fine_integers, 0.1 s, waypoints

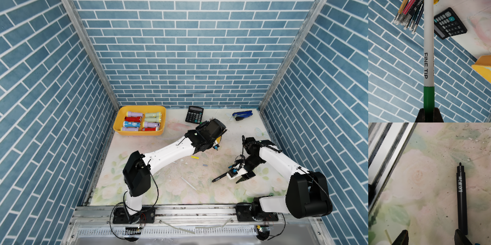R 153 -211 86, -24 44 -87, 90 44 -2, 47. L 371 -43 259, 89 -4 -46, -26 79 -56, 10. Camera -126 64 883, 64 -1 -77, -2 -100 0
15304,-21067,8616,-14161,-22580,-3521,4716,37114,-4335,25945,-6551,19762,-4506,982

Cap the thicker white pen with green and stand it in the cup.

15881,-21000,8378,-14009,-23014,-3829,4772,37919,-5992,24906,-6119,19962,-3896,0
